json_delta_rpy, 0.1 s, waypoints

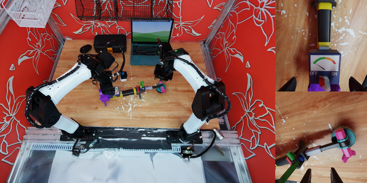R 308 -149 142, 11 24 -97, -21 -94 -25, 28. L 240 116 147, 7 -24 -97, -97 -26 0, 80. Camera -154 -33 869, 46 0 -89, 2 -100 1

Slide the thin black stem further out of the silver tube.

{"right": {"position": {"x": 0.1, "y": -2.0, "z": -18.5}, "rotation": {"roll": -2.1, "pitch": 7.7, "yaw": -18.5}, "grip": 0.28}, "left": {"position": {"x": 0.5, "y": 0.1, "z": 0.3}, "rotation": {"roll": -0.3, "pitch": -0.1, "yaw": -0.4}}}
